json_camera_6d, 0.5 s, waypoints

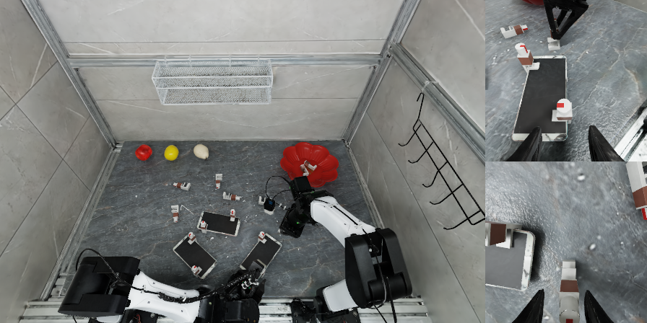R 155 238 877, -25 53 81, 48 -66 58, 40. L 42 362 758, 53 -16 83, 78 48 -40, 44. Camera 879, 0 -65 -76
{"right": {"position": [0.155, 0.238, 0.877], "rotation": [-0.841, -0.533, 0.088, 0.478, -0.659, 0.580], "gripper": 0.040}, "left": {"position": [0.042, 0.362, 0.758], "rotation": [0.333, -0.863, -0.379, 0.781, 0.478, -0.401], "gripper": 0.044}}

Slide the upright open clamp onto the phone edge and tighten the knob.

{"right": {"position": [0.155, 0.224, 0.866], "rotation": [-0.954, -0.223, 0.201, 0.300, -0.729, 0.615], "gripper": 0.040}, "left": {"position": [0.067, 0.353, 0.781], "rotation": [0.306, -0.873, -0.380, 0.776, 0.460, -0.432], "gripper": 0.044}}
